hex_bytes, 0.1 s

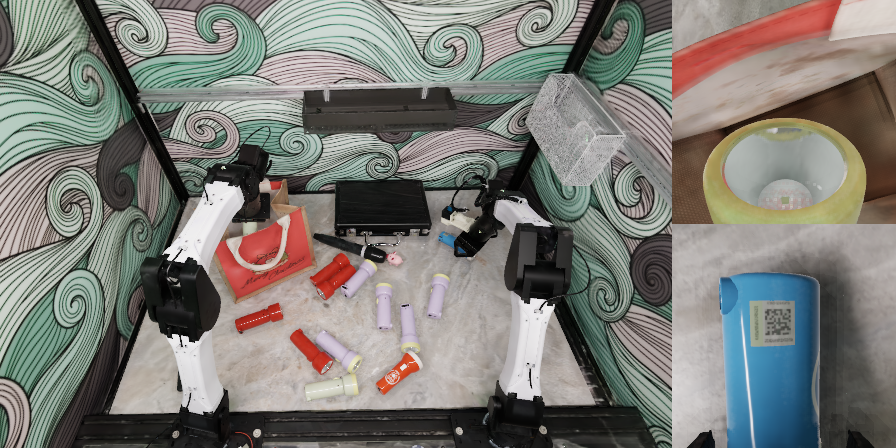R 360 858 646, -18 96 19, 69 -1 72, 62. L -240 672 617, -21 88 43, 98 16 14, 34. Camera 879, -2 75 66, 100 3 0

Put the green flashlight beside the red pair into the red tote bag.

80080080080080080056778A82188B7E47BB87FCDA
